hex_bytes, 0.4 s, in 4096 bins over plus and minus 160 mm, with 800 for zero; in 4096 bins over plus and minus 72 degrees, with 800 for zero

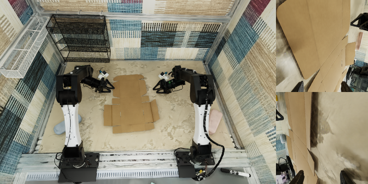R 148 851 602, -81 58 -5, 57 81 10, 50. L -160 832 590, 84 54 -4, 54 -84 -8, 50. Camera 882, 2 82 57, 100 -3 0

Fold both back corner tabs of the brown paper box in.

7F48058038057FC80075D7FC8008088068037FE73E
